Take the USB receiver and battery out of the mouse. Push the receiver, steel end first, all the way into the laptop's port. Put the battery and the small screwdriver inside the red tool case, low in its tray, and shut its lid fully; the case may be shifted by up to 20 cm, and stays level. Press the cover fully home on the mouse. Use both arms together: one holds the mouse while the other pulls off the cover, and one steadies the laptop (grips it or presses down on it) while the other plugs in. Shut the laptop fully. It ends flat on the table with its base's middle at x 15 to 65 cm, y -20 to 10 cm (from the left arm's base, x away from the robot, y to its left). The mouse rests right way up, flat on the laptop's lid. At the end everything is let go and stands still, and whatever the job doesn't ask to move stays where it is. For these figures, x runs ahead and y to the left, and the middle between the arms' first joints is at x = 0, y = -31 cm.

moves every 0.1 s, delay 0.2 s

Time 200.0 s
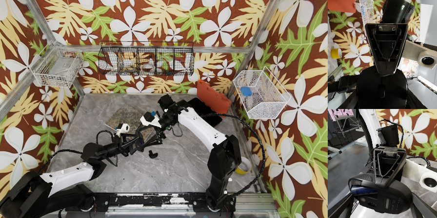C551 R476650330417528453452506588081 L478651330593474524474404496056

R499498500 L499498500
R499498500 L499498500
R499498500 L499498500
R499498500499500501514 L499498500
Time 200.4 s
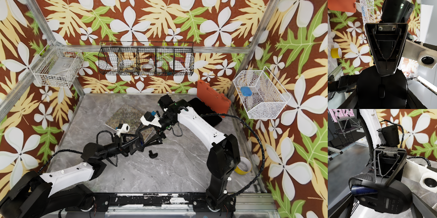C551 R476650330417528452452507587081 L478652330593474524474404497056

R499498500499501501514 L499498500
R499498500499501501513 L499498500
L498498502
R501502499 L498498503
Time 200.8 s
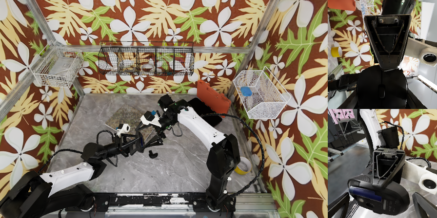C551 R476649330416526452452507587093 L478652329594474522474403496056

R502502498 L498498503
R502501498 L498498503
R502499498 L498498503
R501498498 L498498503
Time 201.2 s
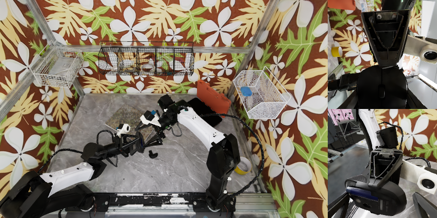C551 R476650331416525452452509588094 L478652329594474522475403495056

R501497498 L498498502
R508496501503505500500 L499498501
R514494504504510500500 L499499500
R518494507504514500500
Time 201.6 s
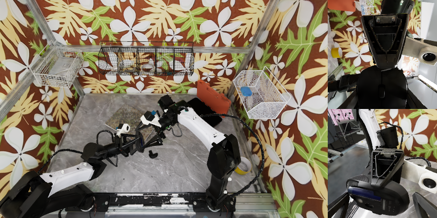C551 R476650330416525452453508588094 L478651330594474523474403495056

R518491512504516500500
R515492512499516499460 L499500502
R510495512494515497460 L499500501
R505499511487515495460
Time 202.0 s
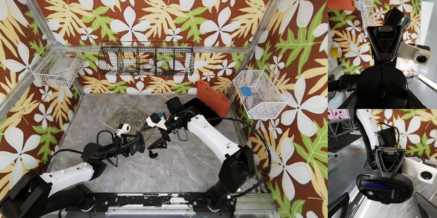C551 R482648329411526462462506593085 L478651329594474523474404495056

R501501510482514494466
R500502507478514493475
R499500506477514493492
R499500504476514493500
